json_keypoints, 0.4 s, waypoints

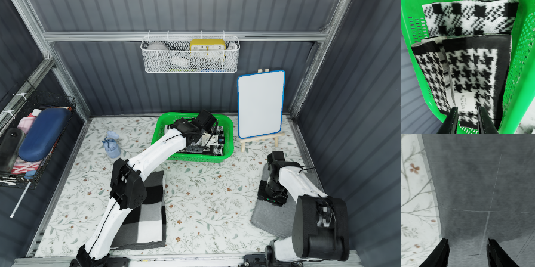R 220 -322 49, 0 0 -100, -36 -93 0, 42. L 454 -40 144, 54 -2 -84, -84 6 -54, 22. Camera -122 -53 895, 64 -1 -77, -2 -100 -1
{"right": {"points": [220.2, -322.5, 168.9, 231.4, -293.3, 49.0, 209.3, -351.5, 48.9]}, "left": {"points": [389.1, -37.7, 244.8, 437.0, -38.9, 132.8, 471.8, -41.3, 155.5]}}

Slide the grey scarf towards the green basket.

{"right": {"points": [219.2, -322.8, 155.9, 222.7, -312.8, 35.9, 215.8, -331.5, 35.8]}, "left": {"points": [388.9, -37.6, 244.2, 436.2, -38.5, 131.9, 471.8, -41.0, 155.0]}}
